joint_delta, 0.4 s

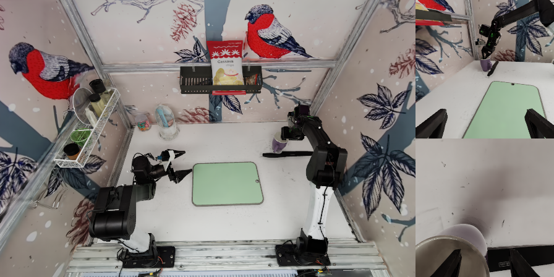R joints -7 132 118 -50 -2 -4, 549 -378 95, 42 -3 -91, -6 -100 0, 52. L joints 3 90 29 61 72 6, 329 161 204, 36 -93 0, -93 -36 -10, 87. Camera -119 58 895, 64 1 -77, -1 -100 -2

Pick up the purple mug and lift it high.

R500497492506502504458 L500500500500500500501
